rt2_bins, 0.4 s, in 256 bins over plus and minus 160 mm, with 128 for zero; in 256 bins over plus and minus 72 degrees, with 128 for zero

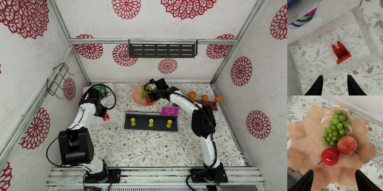R 512 -6 124, 55 33 -77, 52 -86 0, 71. L 352 359 128, 34 8 -94, -19 -97 -15, 40. Camera -115 75 894, 63 -1 -78, 0 -100 0

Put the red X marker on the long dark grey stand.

0 128 128 128 128 128 128 58 139 120 122 128 150 78 177
